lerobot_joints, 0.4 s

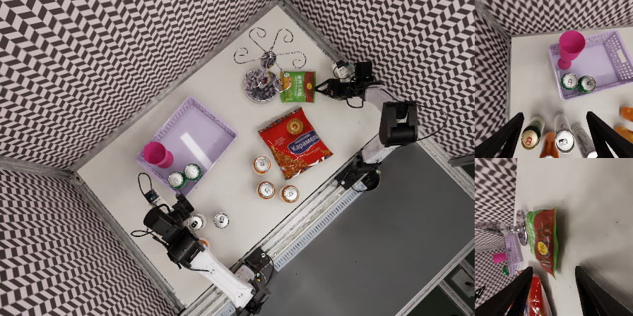R joints -38 99 46 -16 -50 15, 332 -400 38, 65 46 -61, -38 -51 -77, 60. L joints 8 82 89 -61 8 10, 362 334 262, 59 -5 -81, -8 -100 0, 89. Camera 210 164 1382, 10 -9 -99, -66 -75 0
{"right_j1.pos": -37.7, "right_j2.pos": 99.1, "right_j3.pos": 45.7, "right_j4.pos": -15.5, "right_j5.pos": -49.7, "right_j6.pos": 15.4, "right_grip.pos": 67, "left_j1.pos": 8.2, "left_j2.pos": 82.0, "left_j3.pos": 88.6, "left_j4.pos": -60.6, "left_j5.pos": 7.8, "left_j6.pos": 10.3, "left_grip.pos": 99}

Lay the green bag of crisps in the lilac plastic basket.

{"right_j1.pos": -38.3, "right_j2.pos": 97.3, "right_j3.pos": 41.6, "right_j4.pos": -2.4, "right_j5.pos": -50.7, "right_j6.pos": 30.1, "right_grip.pos": 66, "left_j1.pos": 8.2, "left_j2.pos": 82.0, "left_j3.pos": 88.6, "left_j4.pos": -60.6, "left_j5.pos": 7.8, "left_j6.pos": 10.3, "left_grip.pos": 100}
